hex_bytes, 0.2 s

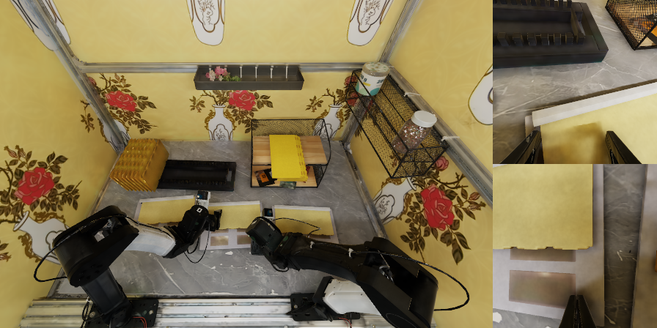R 44 779 282, -22 86 45, 97 23 4, 0. L -140 775 401, 28 56 78, 96 -14 -24, 62. Camera 799, 0 77 64, 100 1 0

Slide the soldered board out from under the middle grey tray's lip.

8007F5802800800800FFF7F185F7EF8008017FC49E
